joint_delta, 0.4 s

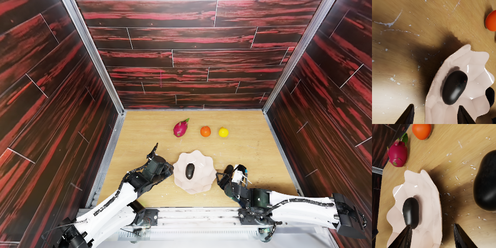R joints 72 45 16 -15 39 87, 168 -121 105, 76 34 -55, -19 -70 -69, 48. L joints -37 48 28 -29 -2 -66, 204 154 111, 53 -37 -77, 32 -75 58, 47. Camera -112 64 897, 63 0 -78, -1 -100 0

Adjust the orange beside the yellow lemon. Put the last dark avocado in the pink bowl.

R319488593323284412515 L615699636557617791507
